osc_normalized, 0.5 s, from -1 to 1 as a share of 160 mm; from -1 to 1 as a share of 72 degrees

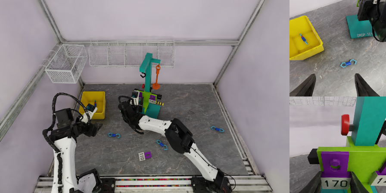R 473 81 159, 94 -33 -11, -33 -94 1, 46. L 267 317 203, 64 -30 -70, -44 -90 -2, 69. Camera -102 56 877, 63 -1 -77, -1 -100 1

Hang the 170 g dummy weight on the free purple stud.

[-0.071, -0.001, 0.046, -0.002, 0.003, -0.010, -0.25, 0.021, 0.006, -0.124, -0.066, 0.092, 0.282, 0.10]
